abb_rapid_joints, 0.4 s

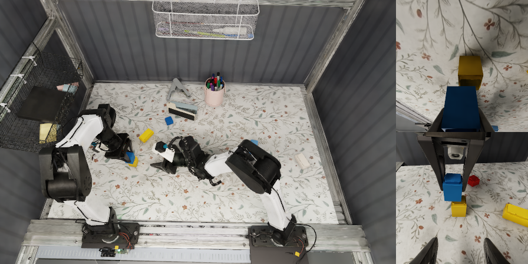R joints 51 121 60 41 -26 -13, 270 165 73, 16 93 -32, 99 -16 3, 54. L joints 3 95 68 -68 19 -77, 272 270 87, -8 -33 -94, 99 -15 -3, 31. Camera -155 -9 940, 54 1 -84, 2 -100 1
T_ROB_R: MoveAbsJ [51.4,121.4,59.7,41.4,-26.2,-12.7], vmax, fine, tool0;
T_ROB_R: g_MoveTo 53.9;
T_ROB_L: MoveAbsJ [3.5,95.3,68.3,-68.1,18.7,-77.3], vmax, fine, tool0;
T_ROB_L: g_MoveTo 31.4;

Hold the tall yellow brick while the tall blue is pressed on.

T_ROB_R: MoveAbsJ [53.3,128.5,67.9,38.6,-25.7,-11.6], vmax, fine, tool0;
T_ROB_R: g_MoveTo 53.3;
T_ROB_L: MoveAbsJ [3.5,95.8,68.7,-66.1,19.2,-78.2], vmax, fine, tool0;
T_ROB_L: g_MoveTo 10.0;
